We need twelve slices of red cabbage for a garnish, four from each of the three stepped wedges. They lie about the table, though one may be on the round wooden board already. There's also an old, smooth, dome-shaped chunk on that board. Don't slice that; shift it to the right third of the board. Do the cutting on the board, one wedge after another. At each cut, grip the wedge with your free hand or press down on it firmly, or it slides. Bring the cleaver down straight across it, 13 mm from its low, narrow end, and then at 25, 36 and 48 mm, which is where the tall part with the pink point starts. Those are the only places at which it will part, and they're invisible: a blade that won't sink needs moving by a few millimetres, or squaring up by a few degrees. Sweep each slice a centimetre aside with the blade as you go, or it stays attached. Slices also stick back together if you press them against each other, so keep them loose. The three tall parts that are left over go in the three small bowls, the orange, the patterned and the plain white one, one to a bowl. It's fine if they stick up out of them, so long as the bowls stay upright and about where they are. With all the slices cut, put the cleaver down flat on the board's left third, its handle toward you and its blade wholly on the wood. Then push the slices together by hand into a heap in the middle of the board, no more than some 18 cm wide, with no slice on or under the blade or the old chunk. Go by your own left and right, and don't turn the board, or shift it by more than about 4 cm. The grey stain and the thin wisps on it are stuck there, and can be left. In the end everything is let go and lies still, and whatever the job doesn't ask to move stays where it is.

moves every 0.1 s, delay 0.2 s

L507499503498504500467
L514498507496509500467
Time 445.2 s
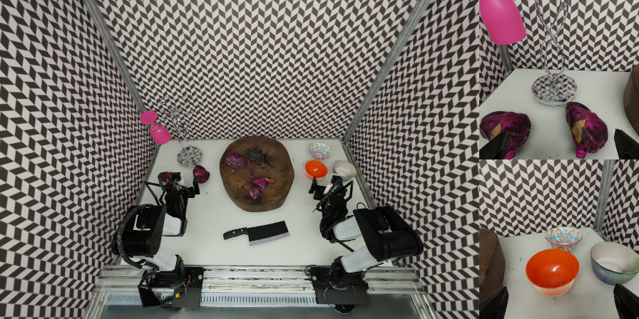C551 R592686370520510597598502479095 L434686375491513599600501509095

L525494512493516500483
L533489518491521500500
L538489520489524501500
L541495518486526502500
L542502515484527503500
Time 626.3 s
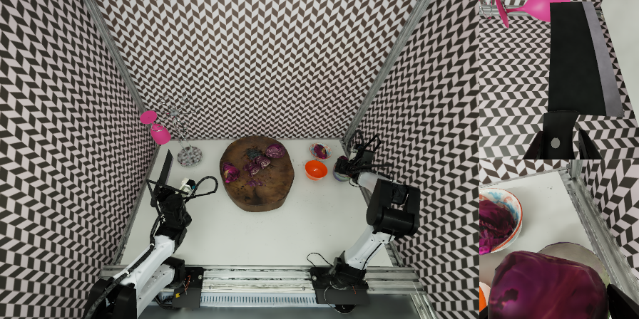C551 R628697396522568570595499470082 L418668352436509577506600494031

R507516504501503500500 L498497499
R507516504501503500500 L498497499
R507514504 L498498499
R506511503 L499500499
R506509503 L499500499
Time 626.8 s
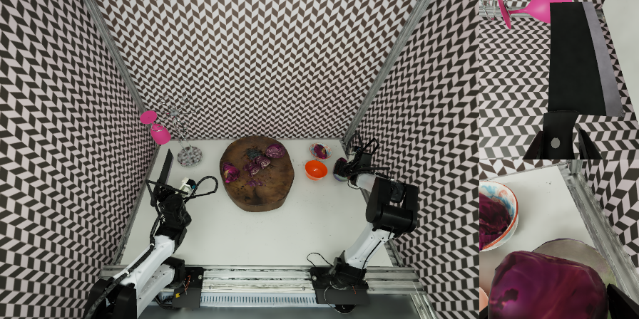C551 R628701397522568570595500470082 L418667353437508577506600495031

R506508503
R506508502
R506508502
R505508501
R504505501
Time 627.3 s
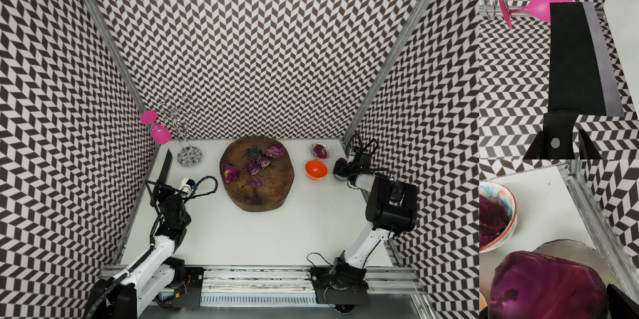C551 R628702397523567571595500469082 L418667353436507577505600495031

R502501501
hold
hold
hold
hold
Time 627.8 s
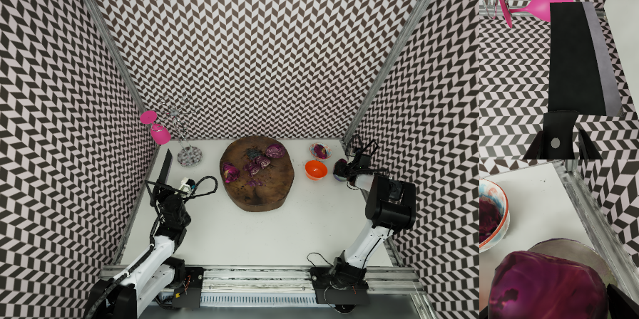C551 R630704397524567570594500467082 L417667352436507577505600495031

R500500500500500500514
R500500500500500500513
R500500500500500500509
R499502498
R499502498
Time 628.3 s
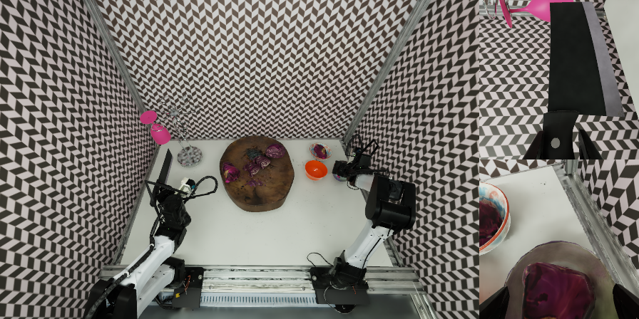C551 R630703398525566571594500467093 L417667352436507577505600495031

R499502498
R499502498
R499502498
R499493498
R499483498
R499466499
R499451500
R490439501
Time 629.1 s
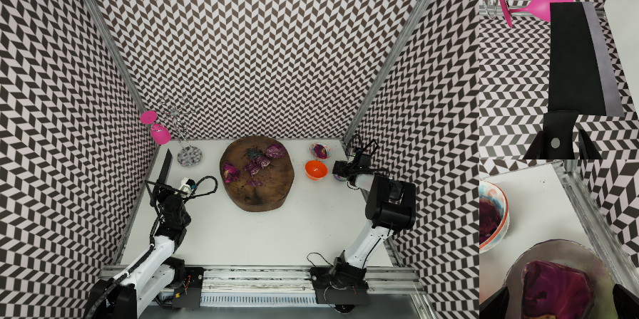C551 R630703397524568569594500467094 L417667352436507577505600495031

R481437500503499499500
R468455495
R456472493500497500500
R451483492
R465490491
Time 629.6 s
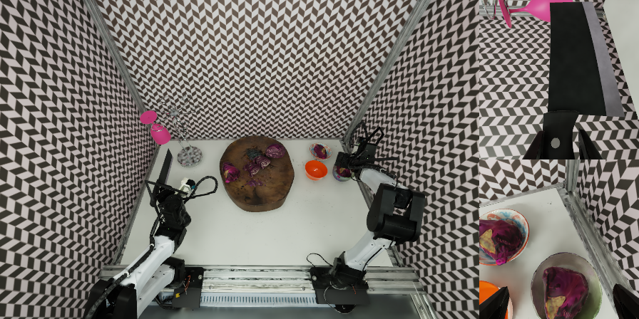C551 R625686397525566571594500467094 L417667352436507577505600495031

R468492489
R467492489500501500500
R460490489
R466489492
R467489492502500500500
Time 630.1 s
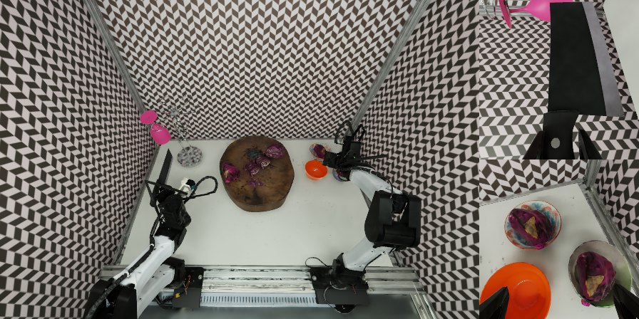C551 R609683395522567571595499470094 L417667352436507577505600495031

R468490490
R462491488501501499500
R468490491
R468491491502500499500
R469491490
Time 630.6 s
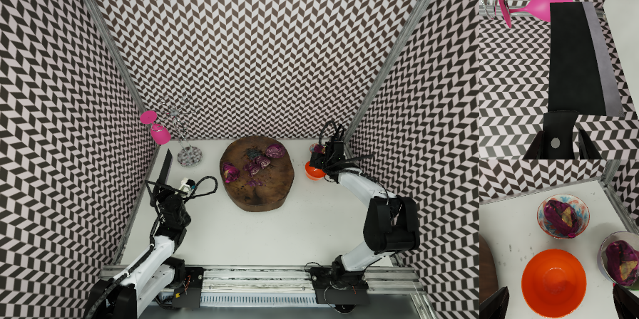C551 R593682394520567572596499473094 L417667352436507577505600495031

R463490489502501500500
R469490490
R470488491
R469486492503502499500
R463484493503501499500
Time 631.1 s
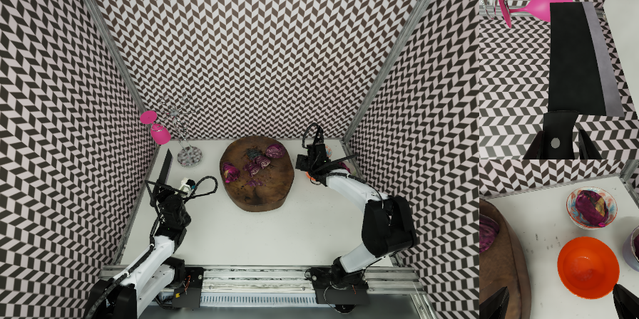C551 R578682391518567572597499476094 L417667352436507577505600495031

R468483496504500500500
R469485498503501500500
R469489497502501499500
R462491496
R467494496
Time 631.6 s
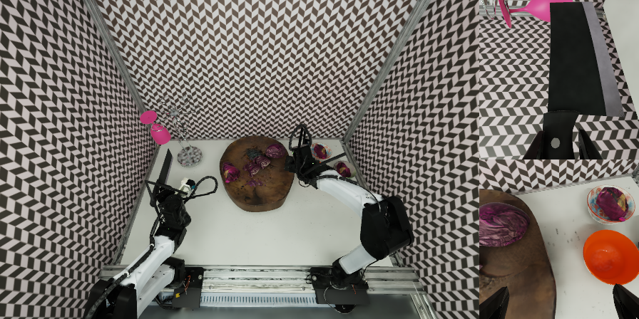C551 R564679389517565574597500478094 L417667352436507577505600495031

R468495496501500499500
R469495496501500499500
R462494496502499499500
R467493497
R467495496502498498500
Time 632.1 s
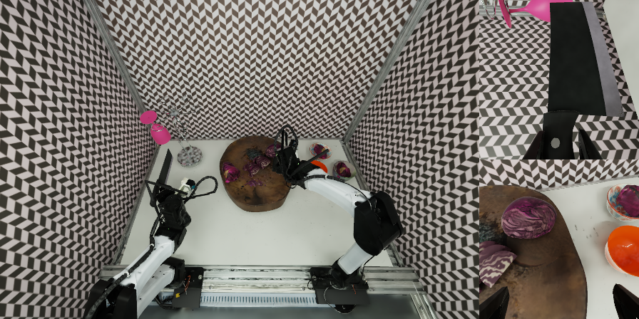C551 R550678387515565575598500481094 L417667352436507577505600495031

R467496497501497498500
R461497497502495498500
R468497497501495498500
R468498496502494498500
R466498496503492498500
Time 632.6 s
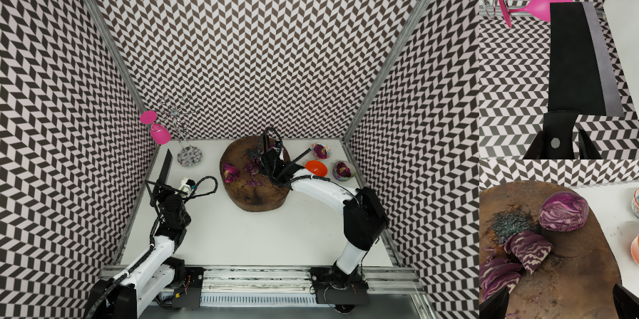C551 R534678385510564576599499488094 L417667352436507577505600495031

R457498495504490499500
R463497497503491499500
R462493498504492500500
R461491498505494500500
R454491495505493500500
